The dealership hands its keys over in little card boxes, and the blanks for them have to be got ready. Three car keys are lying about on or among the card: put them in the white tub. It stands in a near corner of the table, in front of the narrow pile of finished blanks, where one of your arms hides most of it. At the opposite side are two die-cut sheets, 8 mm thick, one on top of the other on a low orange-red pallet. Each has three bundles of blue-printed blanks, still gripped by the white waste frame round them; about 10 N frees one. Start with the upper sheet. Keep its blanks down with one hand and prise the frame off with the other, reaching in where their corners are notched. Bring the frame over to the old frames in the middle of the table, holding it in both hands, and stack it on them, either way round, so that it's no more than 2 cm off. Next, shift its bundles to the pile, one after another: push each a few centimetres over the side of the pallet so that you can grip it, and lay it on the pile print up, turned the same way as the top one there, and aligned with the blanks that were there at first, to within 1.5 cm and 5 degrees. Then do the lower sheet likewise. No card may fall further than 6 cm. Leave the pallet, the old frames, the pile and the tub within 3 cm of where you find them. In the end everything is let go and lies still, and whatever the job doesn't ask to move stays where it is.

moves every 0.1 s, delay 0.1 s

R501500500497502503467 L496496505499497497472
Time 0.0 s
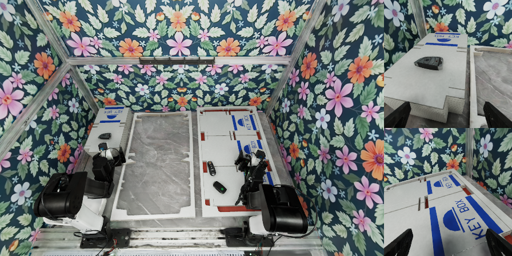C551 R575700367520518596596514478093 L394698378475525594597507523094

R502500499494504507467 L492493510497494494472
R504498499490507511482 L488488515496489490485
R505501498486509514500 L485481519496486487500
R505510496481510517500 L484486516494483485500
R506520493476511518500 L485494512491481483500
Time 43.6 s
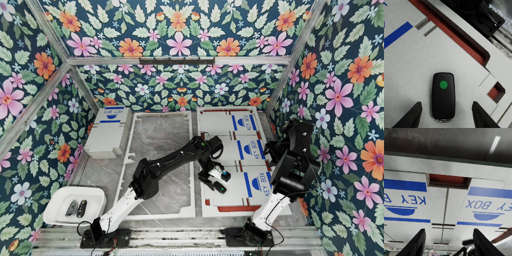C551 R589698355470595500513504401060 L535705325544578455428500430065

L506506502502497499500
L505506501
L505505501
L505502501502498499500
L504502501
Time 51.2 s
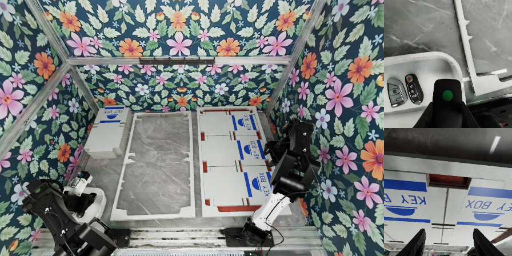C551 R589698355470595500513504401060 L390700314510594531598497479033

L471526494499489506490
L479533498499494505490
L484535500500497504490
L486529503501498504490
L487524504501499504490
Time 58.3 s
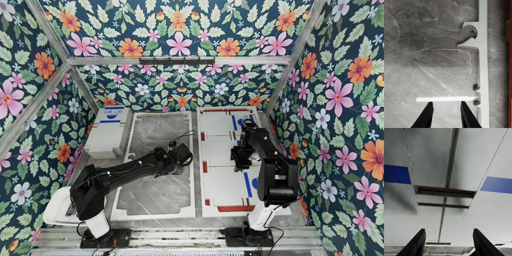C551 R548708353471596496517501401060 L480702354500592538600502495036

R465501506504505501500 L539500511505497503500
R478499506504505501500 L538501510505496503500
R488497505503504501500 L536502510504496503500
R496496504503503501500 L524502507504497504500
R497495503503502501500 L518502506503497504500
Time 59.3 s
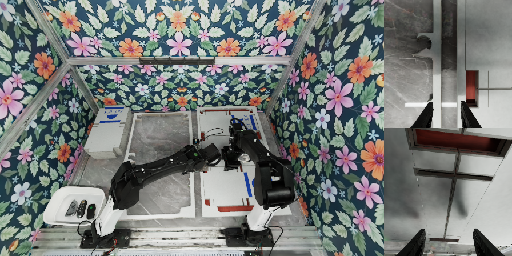C551 R538709354471596500513504401060 L506702358500590543600501499036

L505502504503499504500
L508502505503499503500
L509503504503499504500
L508503504503499504500
L508503504503499504500
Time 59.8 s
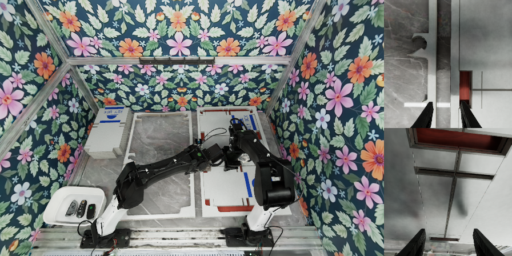C551 R538708354471596500513504401060 L509702359499590543600501499036

L504503503503499504500
L501503503503499504500
L499503502503500504500
L499503503503500504500
L499503503503500503500
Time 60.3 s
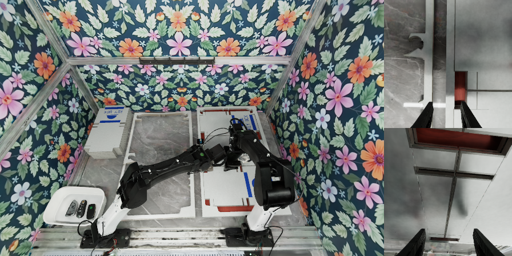C551 R538708354471596500513504401060 L511702359499590543600501500036

L500503503503500503500
L500503502502500503500
L500503502
hold
hold
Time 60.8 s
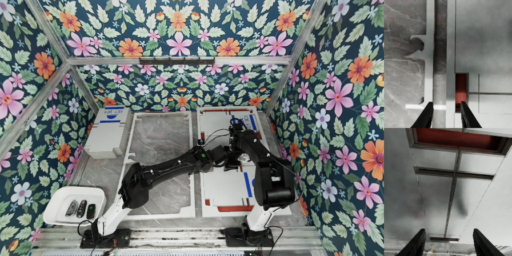C551 R538708354471596500513504401060 L511704359496589545600504500036

L500498500
L500498500
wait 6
R500503500 L502503501
R500506500 L503508502
R500509500 L503514503
R500511501 L503518502
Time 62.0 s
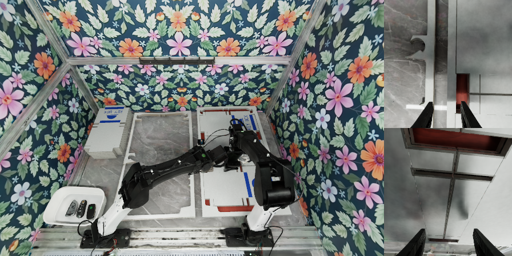C551 R538709354471596500513504401060 L511703360496589546600504500036

R499510502 L503520502
R499508503 L501523500
R499508504 L500523500
R499509503 L500523500
R500508502 L500520500
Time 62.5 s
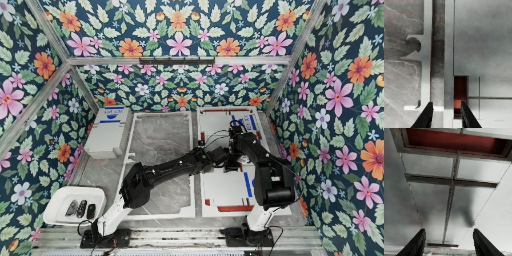C551 R538712354471596501513505401060 L512707360497589546600503500036

R500507501 L500520500
R500506501 L499520499
R500506501 L499518499
R500506501 L499516499
R500506501 L499514499
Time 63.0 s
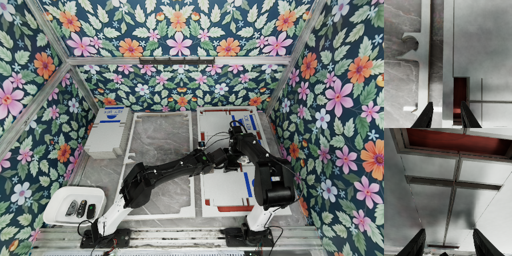C551 R538712354470596501513505401060 L512709360497589546600503500036

R500505501 L499513499
R500504501 L498513499
R500504501 L498513499
R500503500 L498512499
R500503500 L499508499
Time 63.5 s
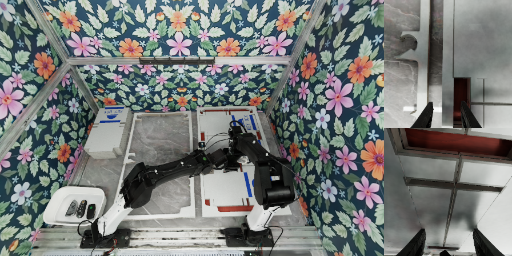C551 R538713354470596501513505401060 L512711360496589546600504500036

R500503501 L500503499
R500503501
R500503500
R500503501
R500503500
R500503501
R500503501 L500499499500500500464
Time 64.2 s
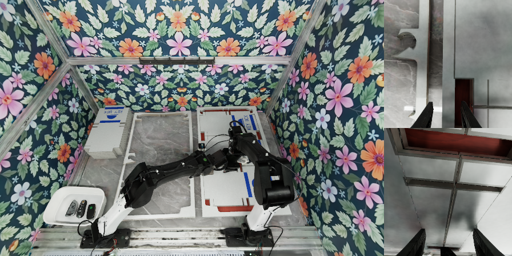C551 R538713354471596501513505401060 L512713360496589545600505500036

R500503501 L500499499500500500464
R500503500 L500499500500500500485
R500503501 L499499500500500500488
R500503500 L499499500500500500488
R500503500 L499499500500500500488
R500503500 L499496500
R500503500 L499494500
R500503500 L500490499
R500503500 L501485500
R500503500 L500481500
R500503500 L500477500
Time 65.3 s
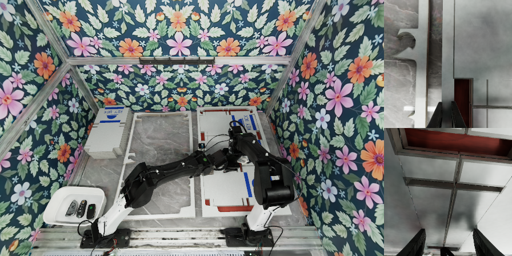C551 R538713354470596501513505401060 L512713360496589545600504500012

R500503500 L500473500
R500503500 L500470500
R500503500 L500469501
R500503500 L500467501
R500503500 L500468501
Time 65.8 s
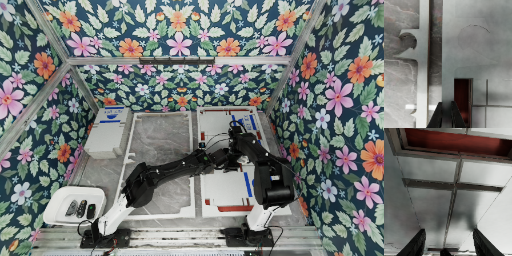C551 R538713354470596501513505401060 L512712360495590544600506500013

R500503500 L500469501
R500503500 L500470501502500498490
R500503500 L499471501502500498490
R500503500 L499471501502500498490
R500503500 L499471502502500498490
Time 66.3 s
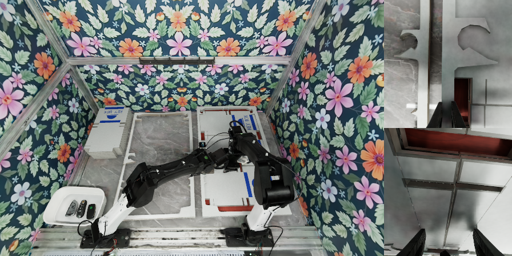C551 R538713354470595501513505401060 L512711360494590544600506500012

R500503500 L500473502502500498490
R501503500 L500479502503500497490
R501503500 L501486502503500498490
R501503499 L502491503503499497490
R501503499 L504495505503499497490
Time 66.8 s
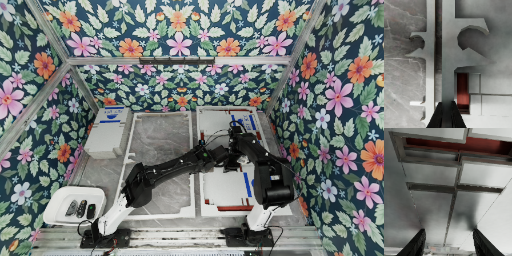C551 R537713354470595500513504401060 L510705359493590542600508499012

R501503499 L505497506504499496490
R501503499 L506497505504499496490
R501503499 L506498505503499497490
R501503499 L506497506503499497490
R501503499 L506497506503499497490
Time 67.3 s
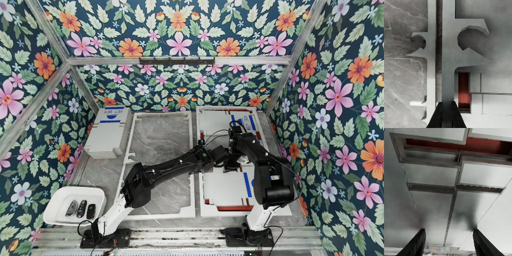C551 R537713354470595500513504401060 L510705359493590543600508499012

R501503499 L506497505503499497490
R501503499 L506497505503499497490
R501503499 L506497505503499497490
R501503499 L505497505503499497490
R501503499 L505498504502499497490
R501503499 L504498503
R501503499 L503499502
R501503499 L501499501
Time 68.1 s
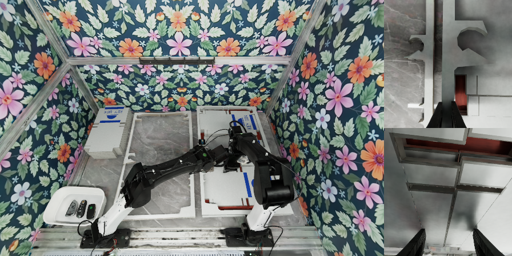C551 R537713354470595500513504401060 L511704360495589544600506499013

R501503499
R501503499
R501503499
R501503499
R503493499
R505484499
R507474503501499499500
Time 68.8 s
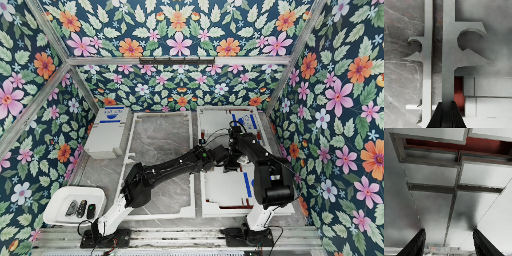C551 R537713354470595500513504401060 L512704360496589545600505500013

R508464506502497499500
R508465515506492497460
R507472519508487495460 L499501499
R506483523509483493468 L499500499
R506490526510480491488
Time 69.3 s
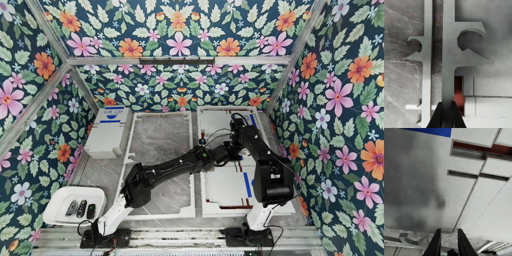C551 R539704361471596504521510403015 L512704360496589545600504500013

R506490531512479490494
R505489534514477490500 L499500498
R504487537516477490500 L499501498
R504487539517476490500
R504487540517477490500 L498500499
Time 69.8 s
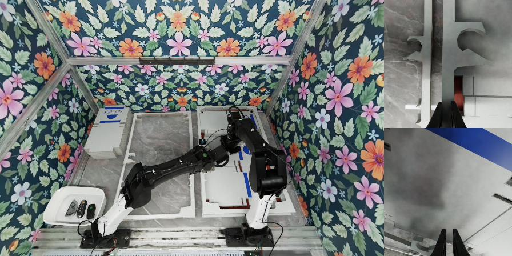C551 R541706372479597509546518413009 L512704360496589545600504500013

R503487541517476490500
R503486542518476490500
R503485543518476490500
R502484543518476490500 L499501499
R502484544519476490500 L499501499
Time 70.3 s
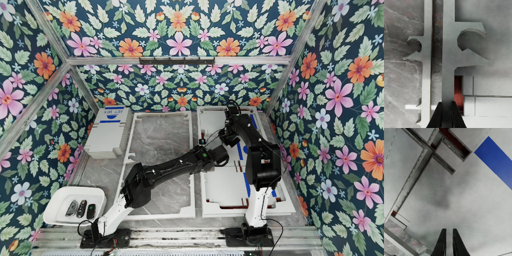C551 R542707386484597519569525432009 L512704360496589545600504500013

R502484544519477490500 L499501499
R502483545519477490500 L499502499
R501482547519477490500 L499502499
R502481548520476490500 L499502499
R502481547520477490500 L499502499
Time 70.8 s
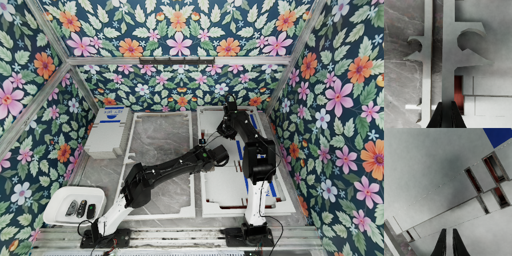C551 R543708399485595529585527455009 L512704360496589545600504500013

R503480546520477490500 L499502499
R502479547520477490500 L499502499
R503478548520477490500 L499502499
R504482545519479491500 L499502499
R504486542518480492500 L499502499
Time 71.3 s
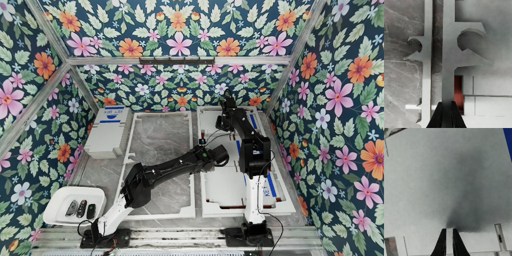C551 R543709415484590541597522487009 L512704360496589545600504500013

R504494532515485494500 L499502499
R502501525513489496500 L499502499
R501505517510493498500 L499502499
R500512512507496500500 L499502499
R501514508504497500500 L499502499
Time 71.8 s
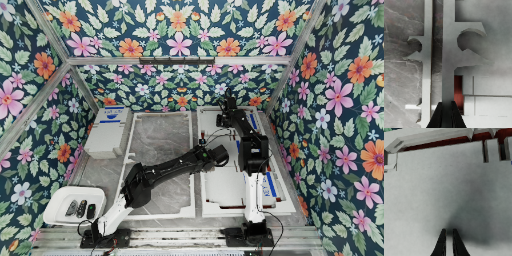C551 R544712422484586549598518502009 L512704360496589545600504500013

R501515505503498500500 L499502499
R501509504 L499500499
R502506503 L499499499
R502506500 L499497499
R502506498 L500496499
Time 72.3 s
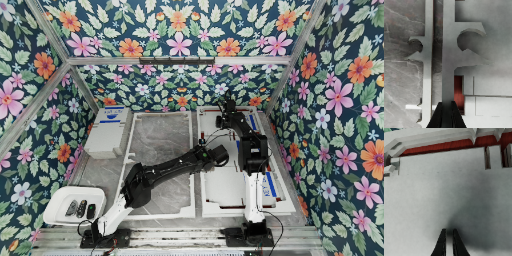C551 R544715424483584552598518503009 L512703360496589546600505500013

R502506498 L501496499
R502506498 L501497499
R504496497 L501498499
R506486497 L501498499
R510475496 L501498500
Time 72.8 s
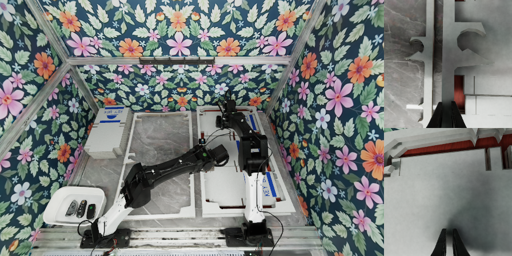C551 R544715424482583552598518504009 L511703360495589545600505500012

R515464496 L501498500
R522461496500500499528
R527459496502500499528 L502501500
R533465492503499498515 L502502500
R536464490504498497500 L502502500
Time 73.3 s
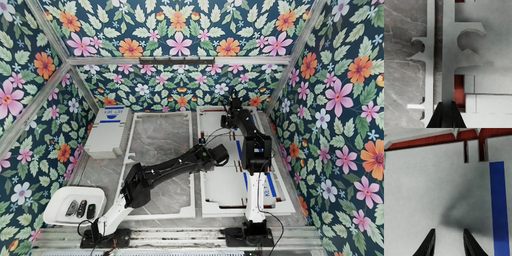C551 R553713420485588545599516501036 L511702360495589545600506500013

R538462489506498496500 L503502500
R538459488507497496500 L502502500
R538459488507497496500 L502502500
R537459490508497496500 L502502500
R537459491508497495500 L502502500
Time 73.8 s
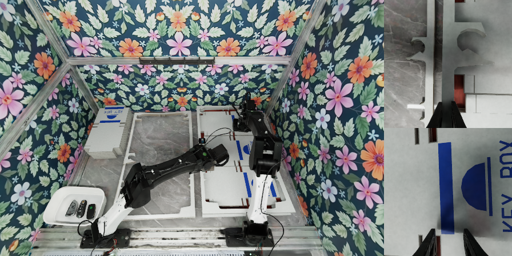C551 R569713414488590541599512501036 L511702360495589545600506500013

R536460491508496495500 L502502500
R536460491508496495500 L502502500
R537461490507496495500 L502502500
R537462489507497495500 L502502500
R535462490507497495500 L502502500
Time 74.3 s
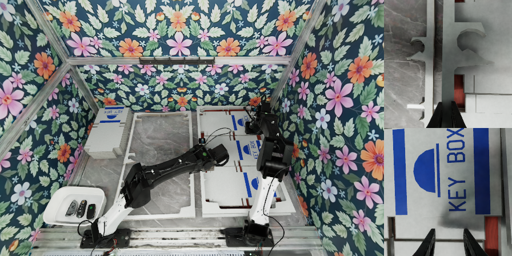C551 R586713408492591540600508501036 L511702360495589545600505500012

R523462494507497496500 L502501500
R519462497508496496500
R516462498508496496500
R516462498508497496500
R516462498508498496500
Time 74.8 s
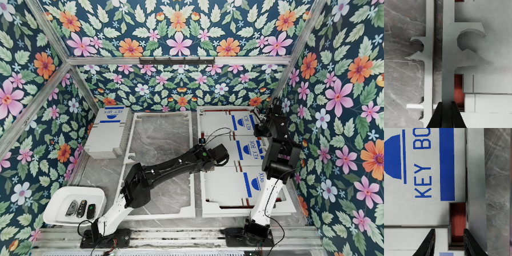C551 R597712403494592539600505504036 L512702360496589545600505500012

R516462499508498496500
R516463500508499496500 L498501502
R517463501508500495500 L497501502
R518463501508501494500 L497501502
R520463502508501494500 L497501502
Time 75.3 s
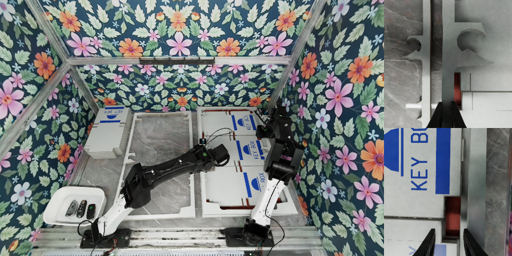C551 R599712402491592538600507506036 L513702359497590544600504498013

R522463501508501493500 L496501502
R522463502508502493500 L496501502
R521463503508503493500 L496501502
R520463504508503493500 L496501502
R520463505508503492500 L496501502
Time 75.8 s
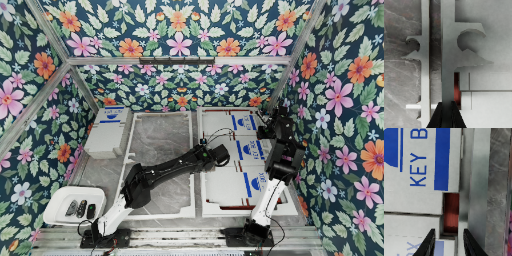C551 R600712400490592538599508508036 L513702359498589545600504498013

R520463505508503492500 L495501502
R520463505508503492500 L495501502
R519465505508503493500 L495502502
R516470505507503493500 L493502502500498502490
R511482504504502495500 L492502501500498503490
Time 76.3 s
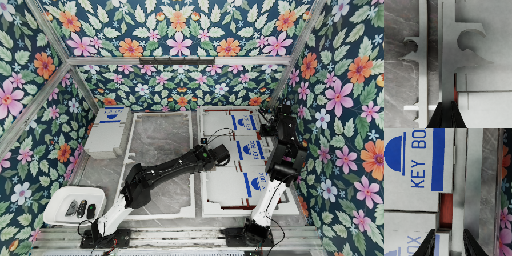C551 R606704401498590543600500505036 L512702360496589545600504501013

R495496505
R484507505500497503500 L504502497
R482510504499496504500 L504502497
R485510503499497504500 L504502497
R491510500498498504500 L504502497
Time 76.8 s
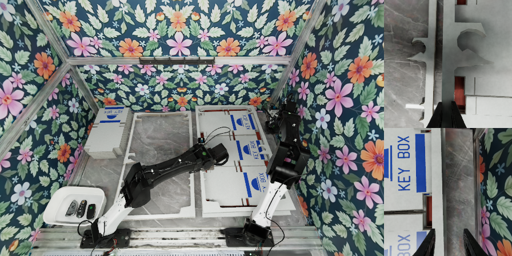C551 R608700402501589546600496504036 L511702360495589545600505502013

R495510498498499504500 L504502497
R497510498498500503500 L503502497
R498510498498500503500 L503502498
R499508498 L502502499
R500506499 L502502499
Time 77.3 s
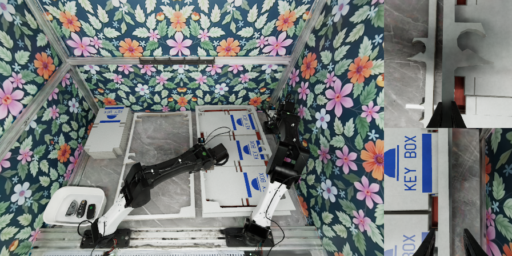C551 R606702402498589545600500506036 L511702360495589546600505502013

R500503499 L502502499
L502502499
L502501499
L502501499
L502501499
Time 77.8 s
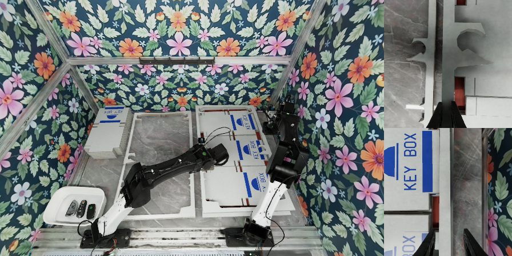C551 R606703402497589545600500506036 L511702361495589546600505501013

L502501499
L502501498
L501501498
L501501499
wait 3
R500505500
R500510501
R499517501
R500519503
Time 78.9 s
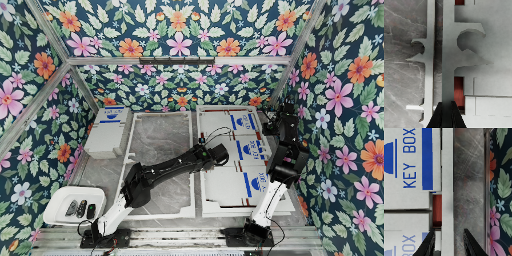C551 R605705401497590543600501505036 L511702361495589546600505500013

R500520505
R501519507503500498500
R501517508503500498500
R501514509503500498500
R500507509504500498500
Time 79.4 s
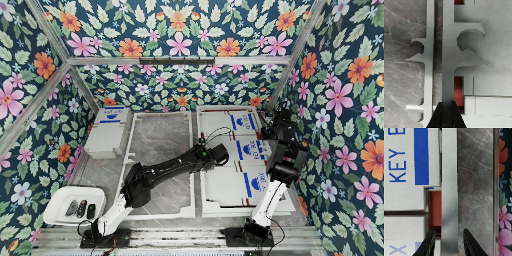C551 R605714400496591542600502505036 L512702361496589546600505500013

R500502508503500498500
R500498507503500498500
R501497507503500498500
R501497506503500498500
R501497505502499498500
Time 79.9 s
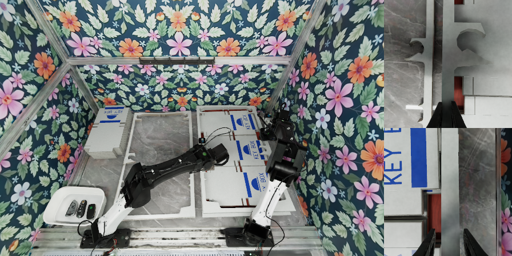C551 R605715401497590543600502504036 L512702361496589546600505500013

R500498504502499498464
R500499502501500498464
R500499501500500499485
R500499501500500499484
R500499501500500499484
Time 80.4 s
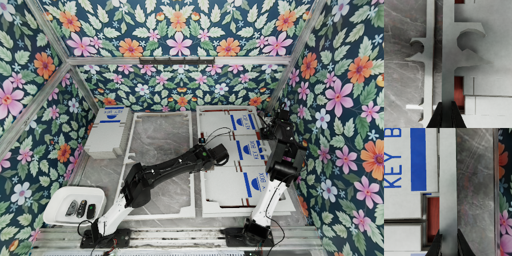C551 R605715402497590544600501505017 L511702360496589545600505500013

R500494501 L500499499
R500490501 L500498500
R500485500 L500497500
R500479501 L500497500
R500479501 L500497500
R499477501 L499496500
R497479499501500501490 L497497500
R497478499 L497497499
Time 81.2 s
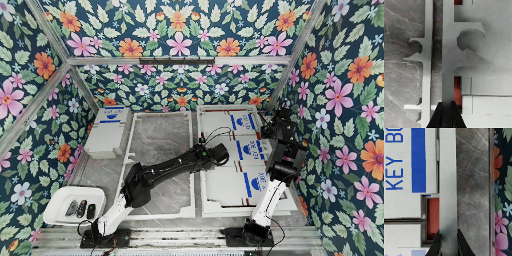C551 R606713403499590544600499505017 L512702361497589545600503501013

R497478499 L497498499
R497475499 L497498500
R497474499 L497499500
R497474499 L497499500
R496476499 L497500499
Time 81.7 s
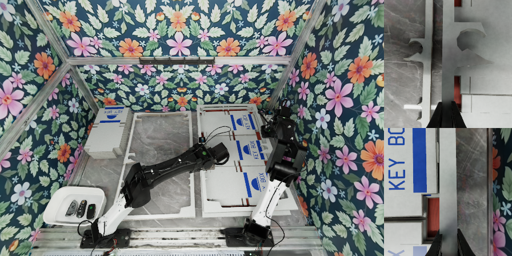C551 R606710403499590544600499505017 L512700361497589546600503501013

R496478499 L497501499
R496479499 L497502499
R496479499 L497502500
R496479499 L497502500
R497479499 L497502500
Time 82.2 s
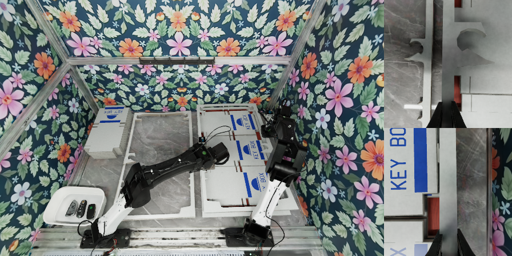C551 R606710402499590543600499505017 L512700360497589545600503501012

R497481500503500501490 L498502500
R497483500503500501490 L498502500
R497485500 L499502500
R497488499 L499503500
R497492499 L499503499
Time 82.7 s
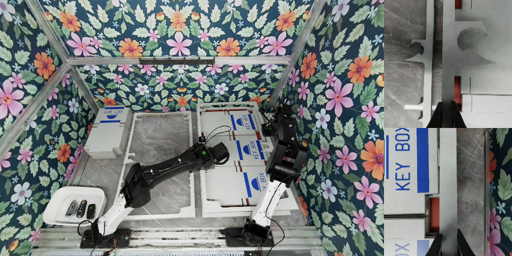C551 R606707403500590544600498505017 L512700361497589546600503501012

R497496499 L499504499
R497500498 L499504499
R497501499 L499504498
R497501499 L499504498
R497501500 L499504498
R498501500 L499504499
R498501500 L499503499
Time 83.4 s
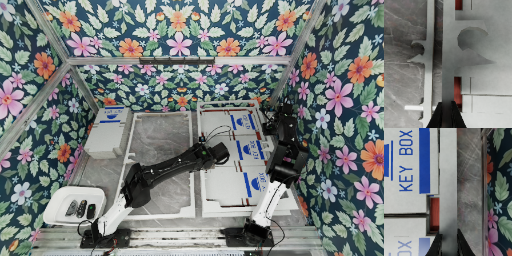C551 R606705403500589545600498505016 L512700361496588546600504501013

L500502499
L500502499
L500502499
L500502499
L500502499
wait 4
R489501500 L491501499
R479501499 L481501499
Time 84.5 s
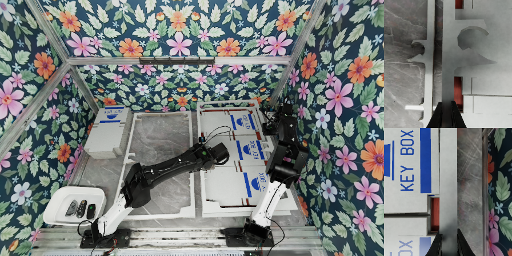C551 R605705403499589545600498505016 L512701361496589546600504501013

R466501499 L467498499
R458498501 L460490499
R456496503 L458485502501501498490
R459496503502502498490 L460484503502502497490
R462499502501502498490 L462487503502502496490
